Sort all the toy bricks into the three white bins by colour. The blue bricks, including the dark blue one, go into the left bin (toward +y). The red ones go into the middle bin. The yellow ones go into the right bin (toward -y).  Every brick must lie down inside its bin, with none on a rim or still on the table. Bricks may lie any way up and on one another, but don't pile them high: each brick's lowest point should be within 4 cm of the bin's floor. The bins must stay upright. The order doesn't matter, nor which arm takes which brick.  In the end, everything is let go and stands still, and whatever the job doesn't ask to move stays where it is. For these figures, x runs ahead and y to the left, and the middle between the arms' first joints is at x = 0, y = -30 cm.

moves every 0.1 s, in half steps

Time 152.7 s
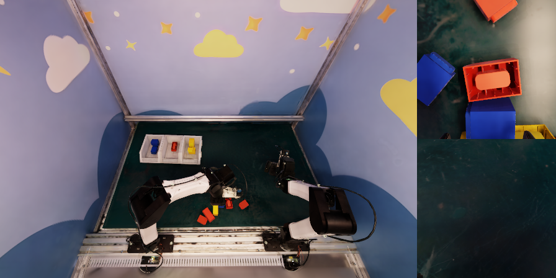C552 R598711371519562576597502474097 L517713321528596499494501400054

L497542493
L495536492
L494538491
L494538491
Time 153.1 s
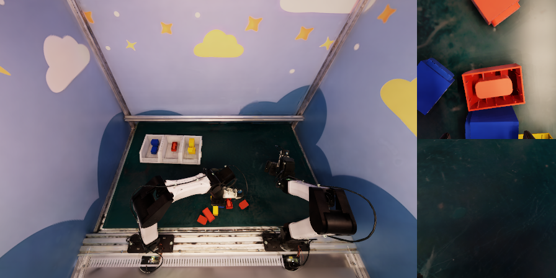C552 R598711371519562576597502474097 L518715321528596499493501400054

L491538492497498505500
L491536492497498505500
L491532492497496505500
L490528494497496505500
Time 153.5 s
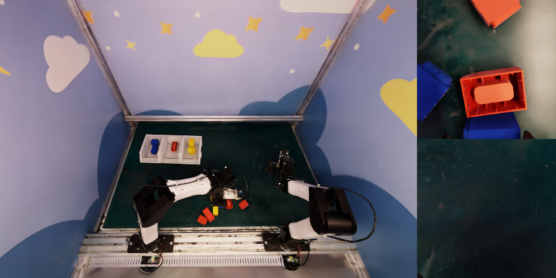C552 R598711371519562576597502474097 L519716321529596499493502400054

L488528493496496507500
L486528492496496507500
L486526492496496507500
L488522493497498505500
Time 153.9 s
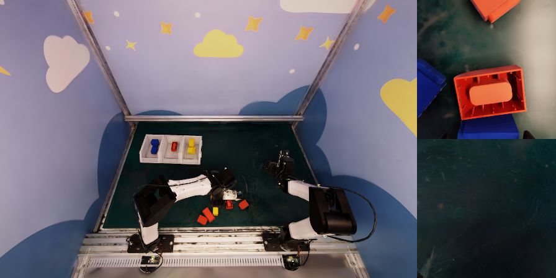C552 R598711371519562576597502474097 L518719320527596498494500400054

L494512499
L497504501
hold
hold
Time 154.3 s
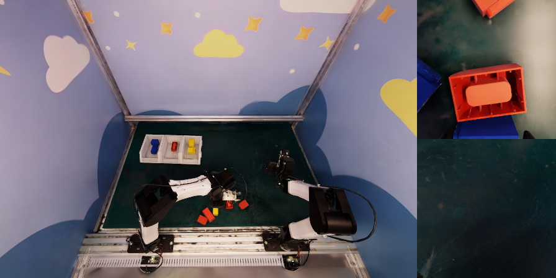C552 R598711371519562576597502474097 L518720320527596498494500400054

hold
L499500502502500501460
L499500502502500501460
L499500502500500500460
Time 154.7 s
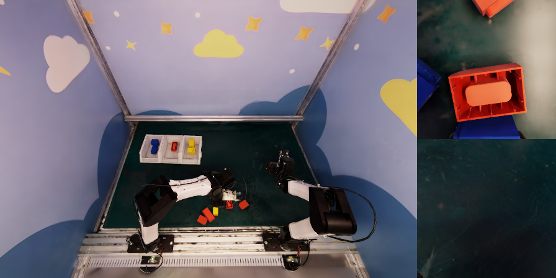C552 R598711371519562576597502474097 L518720320527596498494500400042

L500500500500500500460
L500500500500500500460
L496472500
L490442501
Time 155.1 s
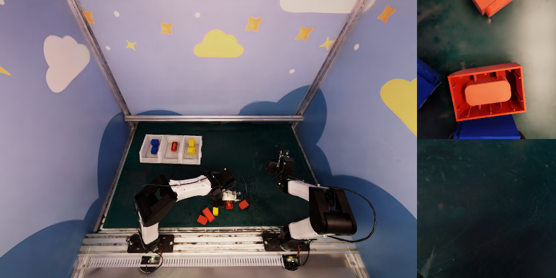C552 R598711371519562576597502474097 L517720320526597497494499400042

L483402504501496503490
L481362507503494499490
L466346521503480499490
L440354528501468503490
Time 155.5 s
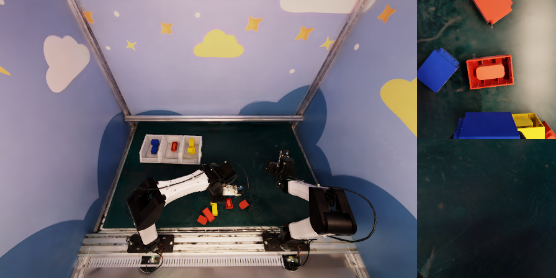C552 R598711371519562576597502474097 L516703322527596500498500400042

L419390535497462508490
L413418533495462511490
L415436534496464510490
L420442537499466506490
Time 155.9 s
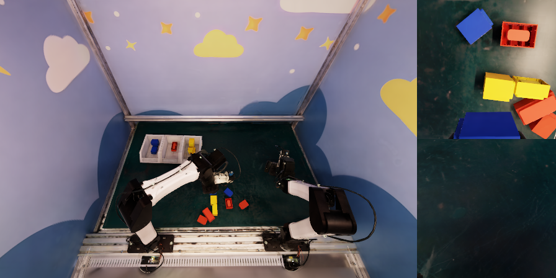C552 R598711371519562576597502474097 L504693329522598502518498402042

L422442541502468504490
L424444542503470502490
L425448545504470500490
L425452545504470500490
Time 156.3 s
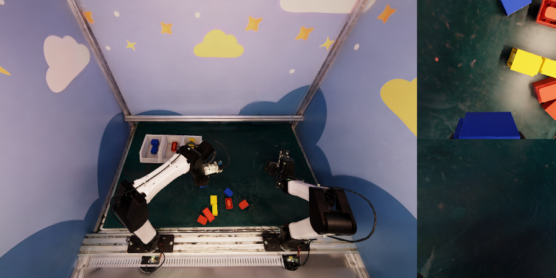C552 R598711371519562576597502474097 L492689336518598505534498406042

L425456548504470500490
L427458549507470500490
L427462549507470500490
L427466549507470500490
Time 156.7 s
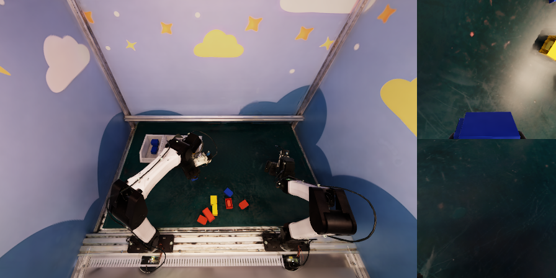C552 R598711371519562576597502474097 L481687345516598508550499413042

L429466550507470500490
L428468551507472500490
L428474551507472500490
L428480551504472500490
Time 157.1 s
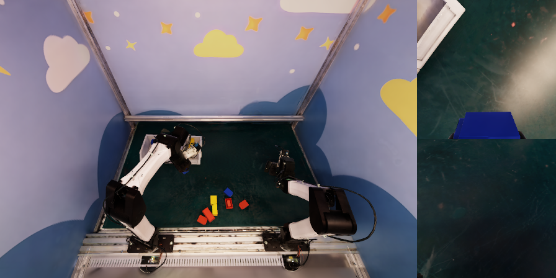C552 R598711371519562576597502474097 L469684353515598513564501423042

L429486553504472500490
L431486554504472500490
L431486554504470500490
L431482558507470500490
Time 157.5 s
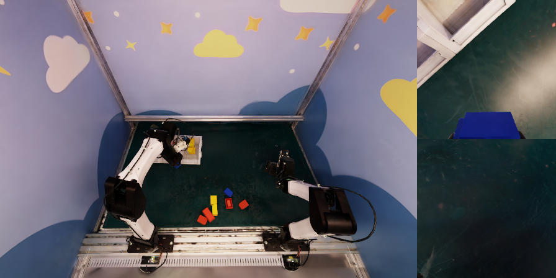C552 R598711371519562576597502474097 L458685361512598516575501434042

L431484558507470500490
L429484557507470500490
L430484560507470500490
L430482560508470498490
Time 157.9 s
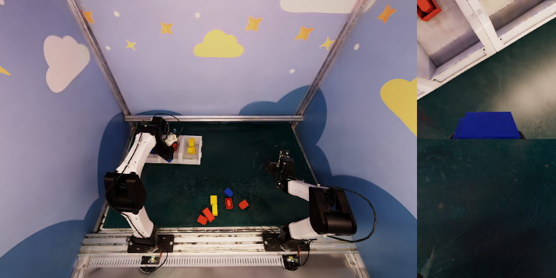C552 R598711371519562576597502474097 L446684369509598519585502447042

L428482559508470498490
L428482559508468498490
L428484559508468498490
L429486557508468498490
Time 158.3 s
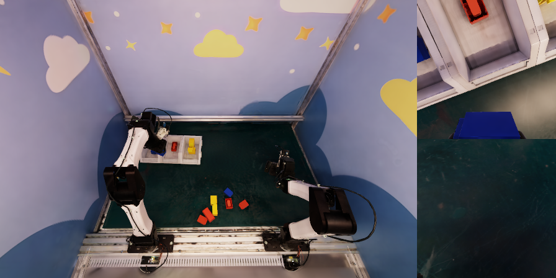C552 R598711371519562576597502474097 L435684378507597523592502461042

L428488554508470498490
L427490553508468498490
L427498553508468498490
L427504553509468496490
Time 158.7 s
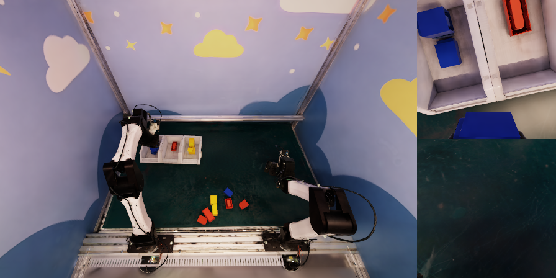C552 R598711371519562576597502474097 L424685386505597526597502476042

L430520551509468496490
L434528549511468497490
L452544539511474497490
L465556530513480499490
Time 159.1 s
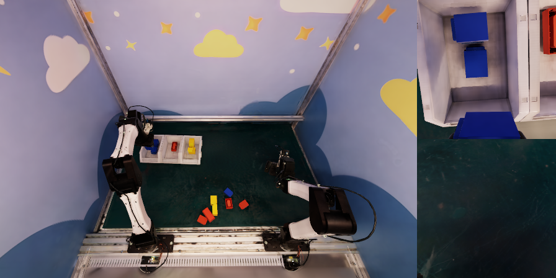C552 R598711371519562576597502474097 L415693391503596528600500491042

L479572518510488499490
L485574512509492501490
L486538519512496503490
L486528522515496502490
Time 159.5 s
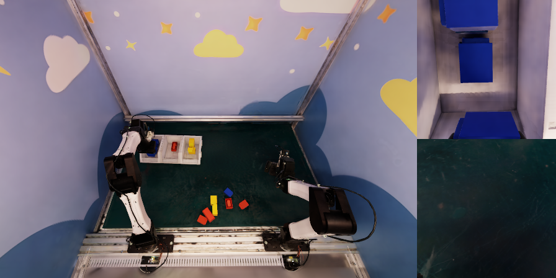C552 R598711371519562576597502474097 L415706390503596526600499494042

L486526522515498502490
L487536513511498502490
L490520513509498501490
L488512516509498501490
